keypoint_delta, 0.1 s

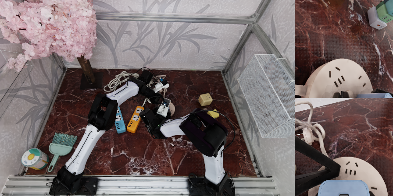R 117 791 477, 38 37 85, 90 5 -43, 42. L 117 793 524, 82 55 -16, 23 -57 -79, 0. Camera 854, 2 82 57, 100 -2 0

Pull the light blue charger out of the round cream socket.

R503506496514509490490502502 L501487501504494502505493503
